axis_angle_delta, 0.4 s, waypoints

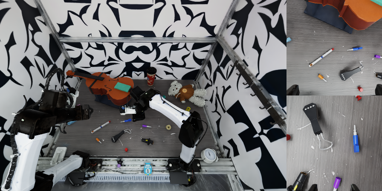R 243 10 176, -4 39 -92, 99 12 1, 35. L 189 259 340, 60 -14 -79, 0 -98 18, 89. Camera -137 -39 897, 61 -1 -79, 0 -100 1

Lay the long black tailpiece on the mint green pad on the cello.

right position: -3.1 5.1 -4.9; rotation: 0.23 0.15 0.96 20.0; gripper: 3.4
left position: 0.0 0.0 0.0; rotation: -0.34 0.69 0.64 0.1
